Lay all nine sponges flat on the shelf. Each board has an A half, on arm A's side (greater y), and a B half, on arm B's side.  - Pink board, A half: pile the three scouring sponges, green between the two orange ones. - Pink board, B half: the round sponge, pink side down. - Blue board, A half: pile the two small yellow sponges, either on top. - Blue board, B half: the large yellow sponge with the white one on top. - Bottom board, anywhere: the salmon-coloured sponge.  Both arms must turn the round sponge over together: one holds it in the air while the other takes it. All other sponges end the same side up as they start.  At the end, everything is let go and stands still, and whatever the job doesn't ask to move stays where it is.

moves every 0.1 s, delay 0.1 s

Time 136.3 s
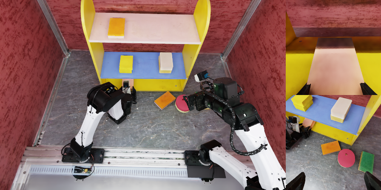C558 R559659350468564569591500542090 L481722402500519598600500500058

L499502500
L500502500
hold
hold
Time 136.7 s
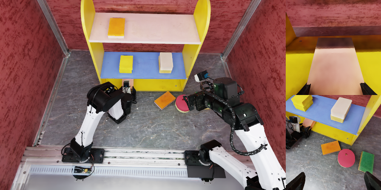C558 R559659350468564569591500542090 L481723402500520598600501500058

hold
hold
hold
hold
R501512504495502498500 L500499500501500499534
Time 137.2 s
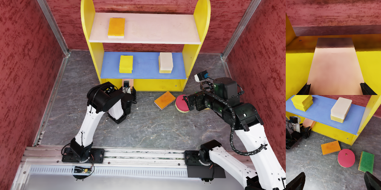C558 R559659350468564569591500542090 L481723402500520598600502500058

R503523509491504497500 L500499500501500499534
R504537513487505496500 L500499500501500499521
R506547515484506495500
R506543513485506496500 L500498500
